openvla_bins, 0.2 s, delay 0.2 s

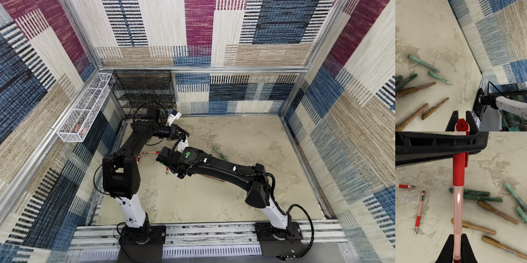R -58 112 795, 0 -12 99, 100 -6 0, 8. L -56 17 827, 93 14 33, 36 -20 -91, 9. Camera 888, -1 -63 -78

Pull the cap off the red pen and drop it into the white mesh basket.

128 128 128 128 128 128 0 128 127 128 129 128 127 0
